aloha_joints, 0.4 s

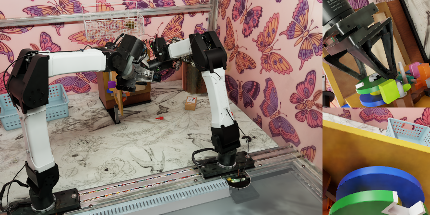R joints 12 116 89 -25 -69 -65, 418 -51 212, 2 97 -26, 96 5 26, 71. L joints -61 94 82 -28 -35 75, 307 -44 265, 80 -27 -53, -44 33 -83, 82. Camera -685 148 715, 82 -26 -51, -30 -95 0
[-1.059, 1.642, 1.436, -0.493, -0.605, 1.310, 0.88, 0.217, 2.021, 1.560, -0.441, -1.205, -1.138, 0.76]

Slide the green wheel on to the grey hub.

[-1.059, 1.642, 1.436, -0.493, -0.605, 1.310, 0.87, 0.234, 2.025, 1.569, -0.427, -1.187, -1.114, 0.33]
